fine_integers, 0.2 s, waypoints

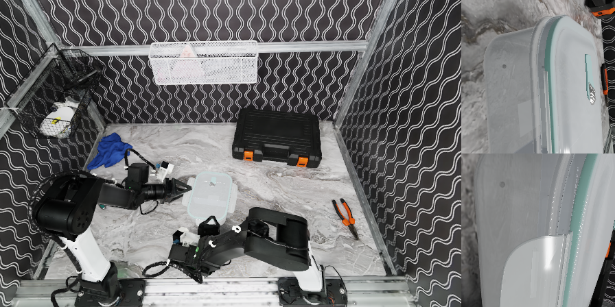R 203 2 53, 89 -7 -46, 46 -2 89, 40. L 331 104 64, 28 -87 -41, -12 -45 88, 41. Camera -156 -72 869, 64 1 -77, -1 -100 -2
20344,169,5350,15853,14892,8897,3974,33092,10433,6430,20074,533,3697,4095

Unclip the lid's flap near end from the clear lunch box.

19668,1944,6623,16084,14615,9911,3300,33290,12438,8232,19499,860,1504,5156
